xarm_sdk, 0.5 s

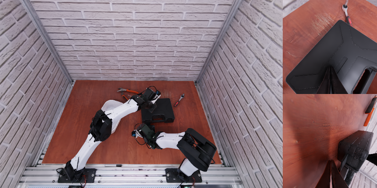R 278 -115 19, 69 1 -73, 73 4 68, 0. L 432 -149 77, 42 -43 -80, -72 -69 -1, 0. Camera -104 -48 901, 62 -1 -79, 0 -100 2
right.set_servo_cartesian([277.9, -114.9, 18.6, 136.8, 1.2, 92.3])
right.set_gripper_position(0)
left.set_servo_cartesian([431.8, -148.9, 76.5, -179.5, -36.7, -46.3])
left.set_gripper_position(0)

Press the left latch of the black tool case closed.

right.set_servo_cartesian([302.6, -104.2, 46.0, 132.1, -1.8, 92.5])
left.set_servo_cartesian([419.2, -136.1, 52.6, -179.5, -34.7, -46.3])
